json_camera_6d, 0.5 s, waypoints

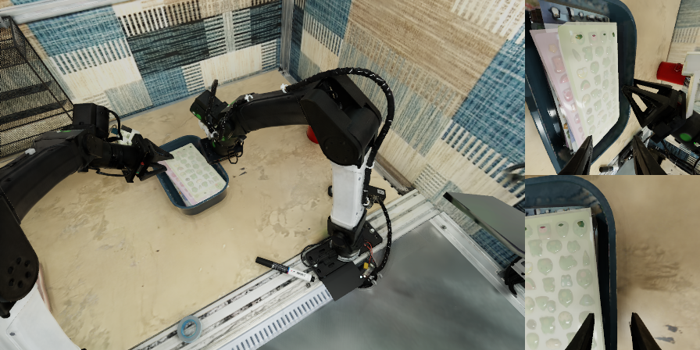R -135 -50 815, -34 32 89, 83 -33 44, 35. L -249 -33 724, 62 6 78, 56 -74 -39, 36. Camera 701, 0 -58 -81
{"right": {"position": [-0.135, -0.050, 0.815], "rotation": [-0.436, -0.887, 0.153, 0.834, -0.334, 0.440], "gripper": 0.035}, "left": {"position": [-0.249, -0.033, 0.724], "rotation": [-0.548, -0.675, 0.494, 0.558, -0.735, -0.385], "gripper": 0.036}}

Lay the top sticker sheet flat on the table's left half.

{"right": {"position": [-0.137, -0.049, 0.815], "rotation": [-0.439, -0.886, 0.149, 0.830, -0.336, 0.446], "gripper": 0.035}, "left": {"position": [-0.248, -0.030, 0.727], "rotation": [-0.550, -0.671, 0.498, 0.557, -0.738, -0.381], "gripper": 0.036}}
